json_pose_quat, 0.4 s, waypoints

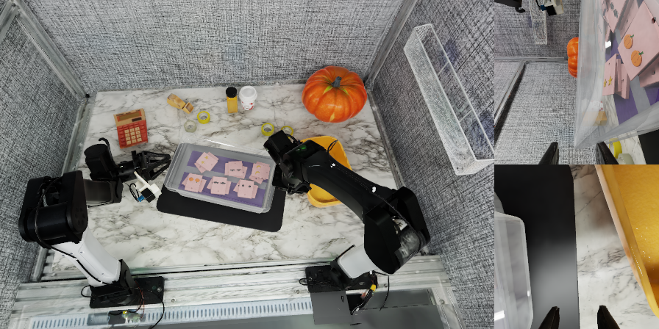R 263 -179 90, 18 -6 -98, -29 -96 1, 28. L 353 190 126, 28 -96 -6, -4 5 -100, 31. Camera -87 -25 889, 47 -3 -88, -6 -100 0
{"right": {"position": [0.263, -0.179, 0.090], "rotation": [0.017, 0.985, -0.145, 0.095], "gripper": 0.028}, "left": {"position": [0.353, 0.190, 0.126], "rotation": [0.092, -0.112, 0.718, -0.681], "gripper": 0.031}}

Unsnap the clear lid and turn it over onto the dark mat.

{"right": {"gripper": 0.027}, "left": {"position": [0.353, 0.189, 0.128], "rotation": [0.088, -0.110, 0.718, -0.682]}}
